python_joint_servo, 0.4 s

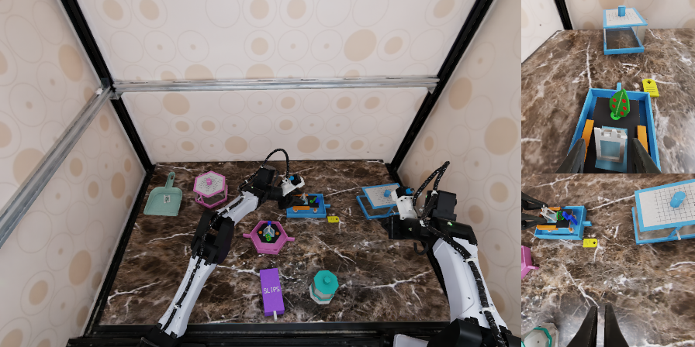R joints -17 73 65 -48 -23 -14, 329 -337 198, 59 23 -77, 13 -97 -19, 8. L joints -26 155 129 -11 49 32, 530 -101 64, 14 -91 -39, -99 -13 -5, 40. Camera -109 38 907, 67 2 -74, 2 -100 -1
right.servo_j([-0.292, 1.281, 1.132, -0.836, -0.401, -0.239])
right.gripper.move(0.008)
left.servo_j([-0.456, 2.710, 2.257, -0.183, 0.847, 0.561])
left.gripper.move(0.040)

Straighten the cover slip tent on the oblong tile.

left.servo_j([-0.459, 2.708, 2.242, -0.165, 0.845, 0.557])
left.gripper.move(0.039)
